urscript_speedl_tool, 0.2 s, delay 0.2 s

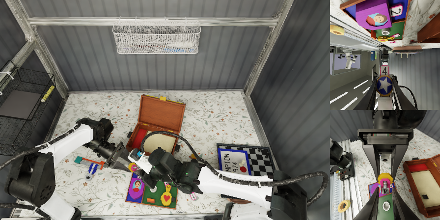R -103 707 288, -75 58 33, 43 3 90, 29. L -138 718 304, 80 46 -39, 42 3 91, 33. Camera 882, 0 77 63, 100 0 0

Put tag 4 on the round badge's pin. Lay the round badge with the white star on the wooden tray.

speedl(in_tool([0.043, 0.110, -0.038, -0.02, -0.44, -0.05]), a=5) # right
rq_move(179) # right
speedl(in_tool([0.000, 0.000, 0.000, 0.00, 0.00, 0.00]), a=5) # left
rq_move(255) # left
